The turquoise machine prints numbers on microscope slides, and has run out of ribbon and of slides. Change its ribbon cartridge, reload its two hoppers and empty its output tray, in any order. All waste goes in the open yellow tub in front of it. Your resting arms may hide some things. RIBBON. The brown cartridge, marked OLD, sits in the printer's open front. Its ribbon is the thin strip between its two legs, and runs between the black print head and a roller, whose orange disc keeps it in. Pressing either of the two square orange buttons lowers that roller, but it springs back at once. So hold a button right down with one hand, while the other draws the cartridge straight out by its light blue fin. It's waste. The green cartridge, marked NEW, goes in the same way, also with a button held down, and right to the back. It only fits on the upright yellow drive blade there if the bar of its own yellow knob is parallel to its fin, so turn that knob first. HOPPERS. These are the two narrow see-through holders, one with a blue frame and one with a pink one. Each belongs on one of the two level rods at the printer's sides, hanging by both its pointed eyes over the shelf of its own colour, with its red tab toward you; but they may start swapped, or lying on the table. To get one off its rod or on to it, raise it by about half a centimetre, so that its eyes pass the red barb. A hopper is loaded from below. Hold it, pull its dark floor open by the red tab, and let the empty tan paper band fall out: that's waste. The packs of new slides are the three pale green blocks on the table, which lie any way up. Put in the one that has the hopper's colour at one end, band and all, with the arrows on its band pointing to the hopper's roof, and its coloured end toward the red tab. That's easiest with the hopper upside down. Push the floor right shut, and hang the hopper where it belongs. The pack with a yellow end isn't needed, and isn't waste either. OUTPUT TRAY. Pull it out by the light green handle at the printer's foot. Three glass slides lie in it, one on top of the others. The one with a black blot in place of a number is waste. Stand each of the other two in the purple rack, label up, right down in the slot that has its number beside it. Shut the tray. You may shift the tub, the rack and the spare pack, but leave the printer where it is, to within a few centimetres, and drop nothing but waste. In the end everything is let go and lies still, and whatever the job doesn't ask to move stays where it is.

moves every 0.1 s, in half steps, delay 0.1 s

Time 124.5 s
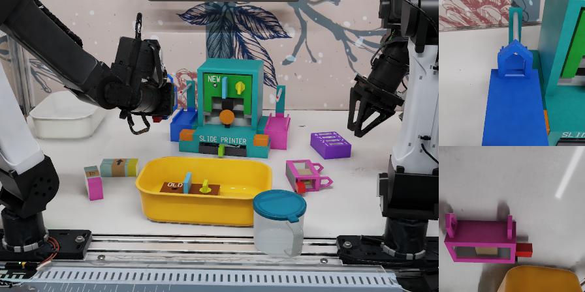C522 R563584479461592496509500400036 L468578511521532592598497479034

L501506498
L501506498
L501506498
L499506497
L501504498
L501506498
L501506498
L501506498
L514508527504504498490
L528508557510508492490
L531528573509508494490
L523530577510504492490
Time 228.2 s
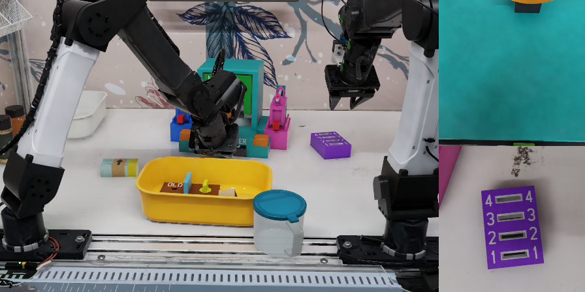C522 R565583513496583555600501507043 L499613519516570569598496481036

L504496505
L503496502
L503496502
L503498502
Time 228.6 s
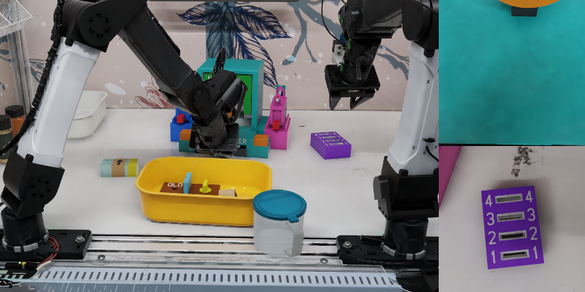C522 R565583513496583555600501507043 L500613519517570569598496480036

L503498502
hold
hold
hold
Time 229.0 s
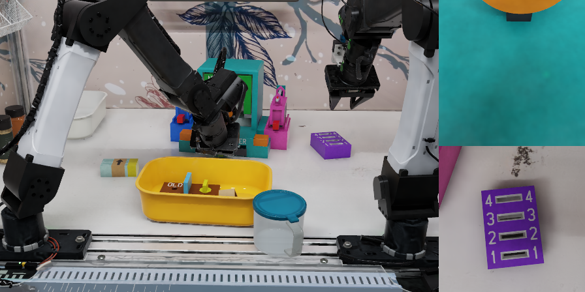C522 R565583513496583555600501507043 L500613520517570570598497479036

hold
L500500500500500500471
L500500500500500500471
L500500500500500500487
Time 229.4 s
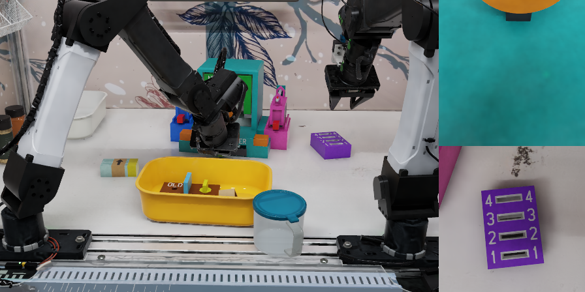C522 R565583513496583555600501507043 L500613519517570570598497479015

hold
hold
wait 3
L484522469479500508500
L469544439454500514500
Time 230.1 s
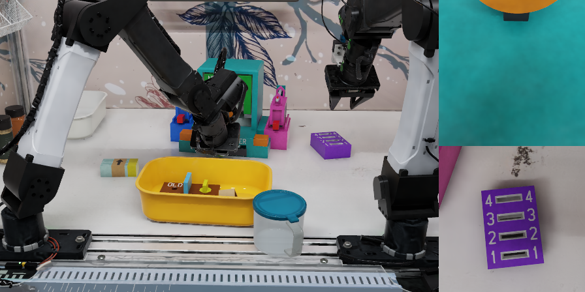C522 R565583513496583555600501507043 L500613519517570569598497479010

L467538416436500517500
L461532399420500519500
L459528383412502521500
L457522375406504522500
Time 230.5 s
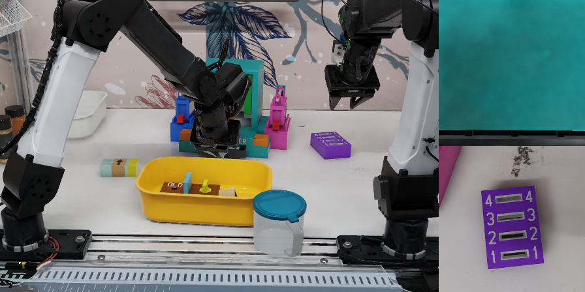C522 R565583513496583555600501507043 L499613515514582555598497480010

L458516373406502522500
L459510372405502521500
L466506376413500519500
L474502381421500515500
